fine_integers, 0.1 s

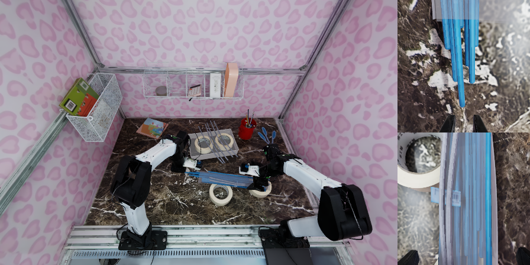R 245 -187 84, 8 50 -86, 99 -13 1, 89. L 303 145 76, -2 -15 -99, -99 16 0, 18. Camera -104 70 871, 64 -1 -77, -1 -100 0
24520,-18717,8426,-20631,-18087,-5698,8943,30281,14517,7609,19636,-23038,1483,1792

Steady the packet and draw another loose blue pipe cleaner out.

24876,-18891,6911,-20927,-17876,-5590,8965,30365,14310,5890,19531,-23054,1382,1836
